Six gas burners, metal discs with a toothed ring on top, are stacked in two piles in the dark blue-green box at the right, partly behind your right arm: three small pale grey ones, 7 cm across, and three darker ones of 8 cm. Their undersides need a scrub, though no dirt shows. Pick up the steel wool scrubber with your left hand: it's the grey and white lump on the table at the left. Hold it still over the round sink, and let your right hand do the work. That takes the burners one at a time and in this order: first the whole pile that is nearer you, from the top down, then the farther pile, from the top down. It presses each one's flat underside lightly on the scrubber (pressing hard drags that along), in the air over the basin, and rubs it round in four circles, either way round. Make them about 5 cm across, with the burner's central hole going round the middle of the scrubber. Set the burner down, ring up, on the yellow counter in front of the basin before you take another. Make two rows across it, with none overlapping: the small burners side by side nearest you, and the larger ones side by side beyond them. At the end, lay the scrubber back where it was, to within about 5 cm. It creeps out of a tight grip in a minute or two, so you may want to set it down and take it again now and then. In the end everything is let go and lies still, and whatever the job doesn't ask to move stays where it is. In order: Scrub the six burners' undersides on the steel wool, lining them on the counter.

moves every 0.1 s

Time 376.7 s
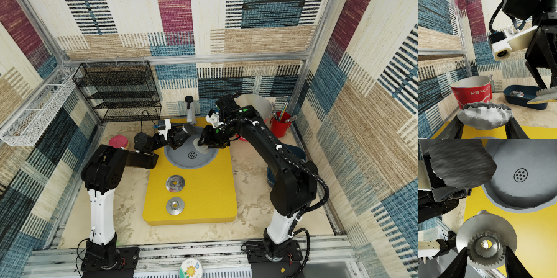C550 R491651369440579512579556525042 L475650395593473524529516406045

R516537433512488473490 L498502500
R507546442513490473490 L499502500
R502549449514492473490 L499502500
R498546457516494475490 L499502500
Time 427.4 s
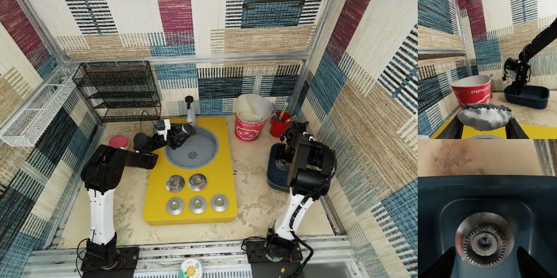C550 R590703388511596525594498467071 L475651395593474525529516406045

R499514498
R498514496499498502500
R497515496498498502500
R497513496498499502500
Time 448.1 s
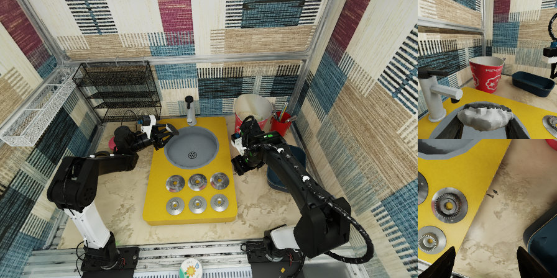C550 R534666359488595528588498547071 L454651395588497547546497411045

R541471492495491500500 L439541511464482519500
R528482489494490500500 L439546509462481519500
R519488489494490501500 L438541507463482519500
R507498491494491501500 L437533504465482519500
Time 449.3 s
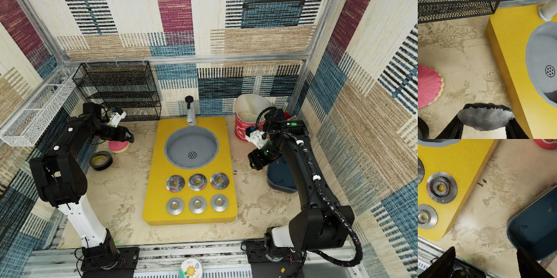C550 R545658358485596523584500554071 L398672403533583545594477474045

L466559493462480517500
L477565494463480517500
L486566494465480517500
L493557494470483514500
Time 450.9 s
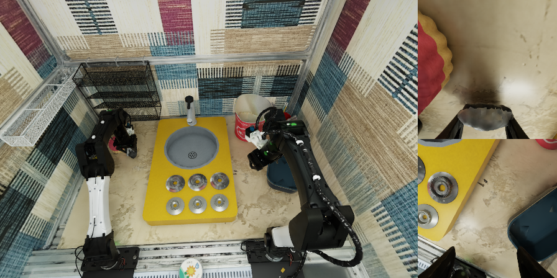C550 R544658357485596522584501554071 L392704405504600496600496508045

L498508494496499500500
L498505496
L498504497
L498503498
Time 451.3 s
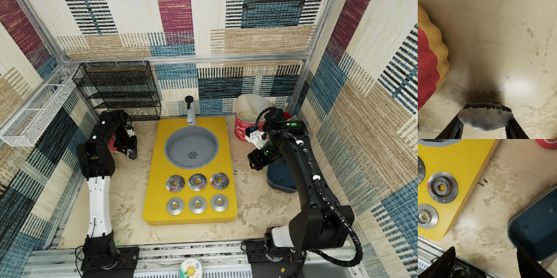C550 R544658357485596522584501554071 L392706403505600493600496509045

L498502499
L498502500
L499502500
hold
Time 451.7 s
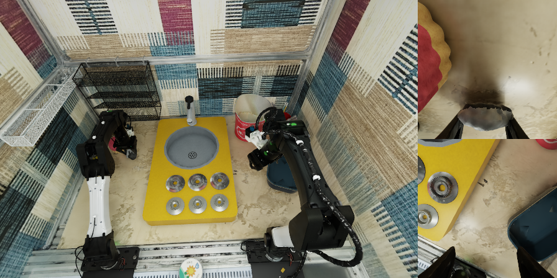C550 R544658357485596522584501554071 L392706403505600493600496509045

hold
hold
L500501500500500500529
L500501500500500500529
L500501500500500500517
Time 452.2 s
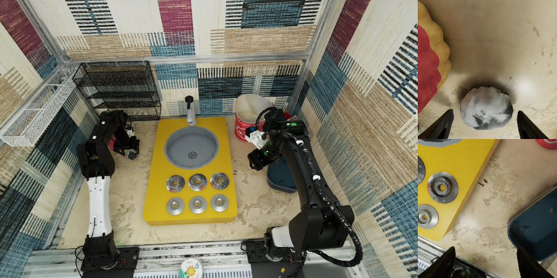C550 R544658357485596522584501554071 L392706403504600492600496509073

hold
hold
hold
L500489499504500500500
L500480497507500501500
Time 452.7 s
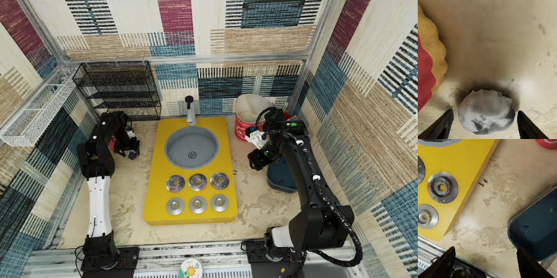C550 R544658357485596522584501554071 L392708402504599491600496509073

L500463495512500501500
L500447497517499501500
L500442504520499501500
L499444510521499501500
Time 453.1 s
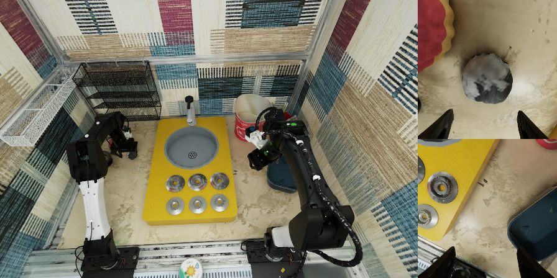C550 R544658357485596522584501554071 L392702397504600495600497509073

L499459512516500501500
L500475509510500501500
L500484507506500500500
L501485505505500500500
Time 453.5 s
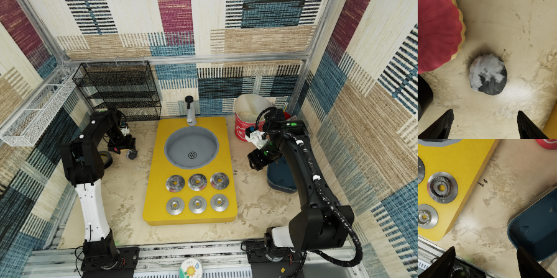C550 R544658357485596522584501554071 L391695398503600504600497509073

L501485505505500500500
L501485505505500500500
L501486504505500500500
L501486504505500500500
L501488503504500500500
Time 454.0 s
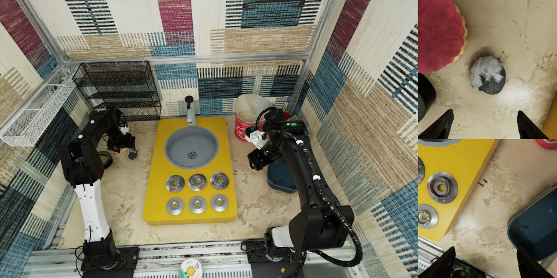C550 R544658357485596522584501554071 L391693399502600508600497509073

L501493502
hold
L501503500
L501503500
L501503500
L501503500
L501503500
L501503500
L501503500
L501503500
L501503500
L501503500
L501503500
L500503500
L500503500
L500503500
L500502500
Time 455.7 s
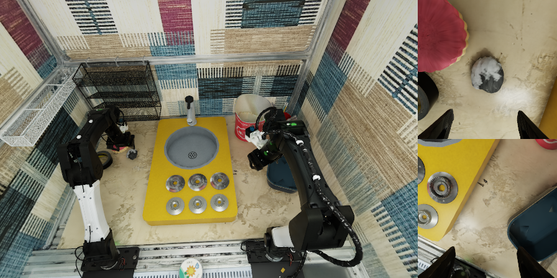C550 R544658357485596522584501554071 L391691399502600509600497509073

L500502500
hold
hold
hold
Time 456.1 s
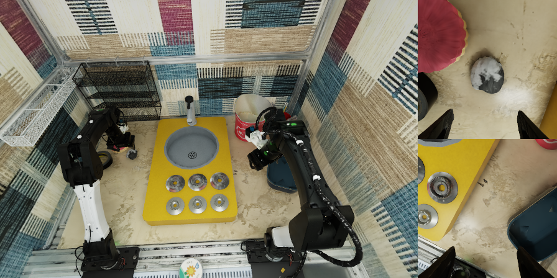C550 R544658357485596522584501554071 L391692399503600509600497509073

hold
hold
hold
hold
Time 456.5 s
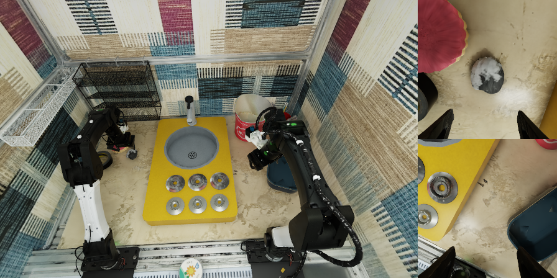C550 R544658358485596522584501554071 L391692399503600509600497509073

hold
hold
hold
hold
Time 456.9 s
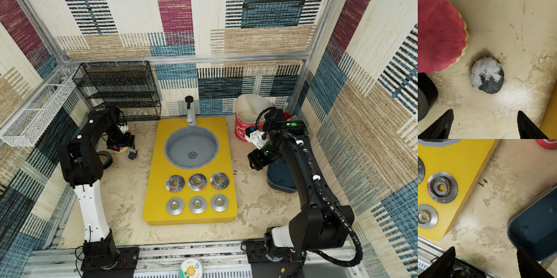C550 R544658358485596522584501554071 L391692399503600509600497509073

done
